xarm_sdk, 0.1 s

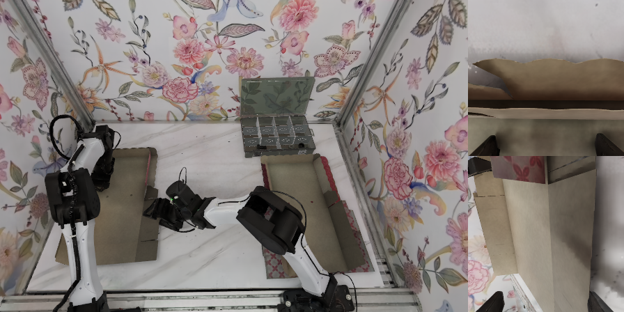R 295 181 59, 17 82 -55, -11 -54 -83, 69. L 489 402 19, 1 37 -93, 100 0 1, 80. Camera -108 -28 900, 60 -8 -79, -11 -99 2
right.set_servo_cartesian([294.5, 181.0, 58.7, -123.6, -0.2, -11.4])
right.set_gripper_position(623)
left.set_servo_cartesian([489.2, 401.7, 19.0, 179.5, -21.7, 90.0])
left.set_gripper_position(716)

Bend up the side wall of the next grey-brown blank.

right.set_servo_cartesian([291.5, 194.6, 62.0, -122.8, -0.9, -10.5])
right.set_gripper_position(631)
left.set_servo_cartesian([486.7, 398.8, 11.0, 180.1, -20.1, 90.2])
left.set_gripper_position(721)
